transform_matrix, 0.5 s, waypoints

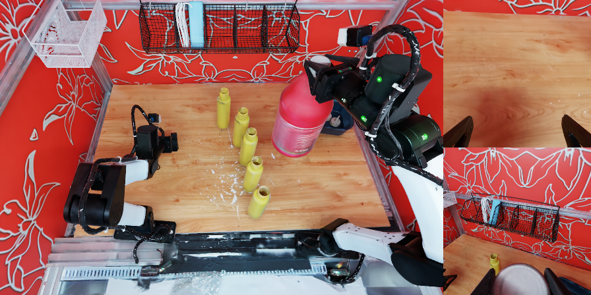R 293 -143 505, 89 43 -13, 43 -90 1, 47. L 348 300 75, 84 0 -54, 5 -100 7, 95. Camera -165 44 871, 51 3 -86, 8 -100 1
right matrix: 0.111 0.435 0.894 0.293 0.061 -0.900 0.431 -0.143 0.992 0.007 -0.126 0.505; gripper: 0.047
left matrix: 0.536 0.052 0.843 0.348 0.090 -0.996 0.004 0.300 0.839 0.074 -0.539 0.075; gripper: 0.095

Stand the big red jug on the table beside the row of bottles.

right matrix: 0.011 0.098 0.995 0.309 -0.050 -0.994 0.099 -0.172 0.999 -0.051 -0.006 0.477; gripper: 0.003
